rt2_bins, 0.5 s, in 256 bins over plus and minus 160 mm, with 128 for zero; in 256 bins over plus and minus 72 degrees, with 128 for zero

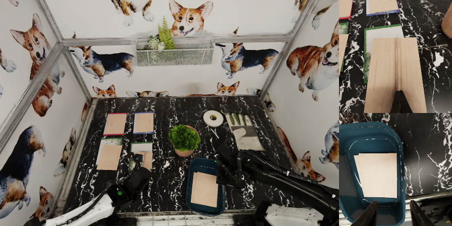R 142 -166 125, 14 5 -99, -26 -96 -9, 47. L 211 194 72, 73 -8 -68, -13 -99 -2, 2. Camera -121 66 894, 64 -1 -77, -2 -100 -1

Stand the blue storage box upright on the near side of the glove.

0 128 129 128 128 128 128 128 131 132 124 128 128 132 255
